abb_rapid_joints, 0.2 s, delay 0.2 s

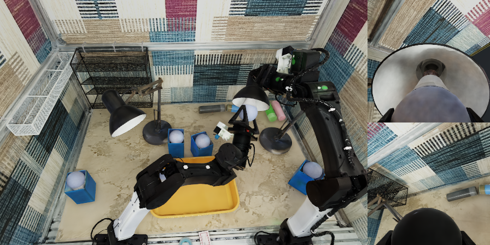R joints 9 95 119 -48 -17 31, 455 -194 420, 81 41 -42, 10 -81 -58, 59. L joints -64 122 86 71 -42 -99, 346 -150 348, 87 -26 41, -16 64 75, 64. Camera -163 71 886, 65 0 -76, 1 -100 0
T_ROB_R: MoveAbsJ [8.6,95.2,118.7,-48.0,-17.3,31.4], vmax, fine, tool0;
T_ROB_R: g_MoveTo 58.7;
T_ROB_L: MoveAbsJ [-64.4,122.2,86.5,71.0,-42.3,-99.3], vmax, fine, tool0;
T_ROB_L: g_MoveTo 64.3;

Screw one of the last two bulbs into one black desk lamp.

T_ROB_R: MoveAbsJ [8.6,95.1,118.4,-47.7,-17.2,31.4], vmax, fine, tool0;
T_ROB_R: g_MoveTo 40.1;
T_ROB_L: MoveAbsJ [-63.9,124.7,90.8,70.3,-42.6,-99.7], vmax, fine, tool0;
T_ROB_L: g_MoveTo 58.4;
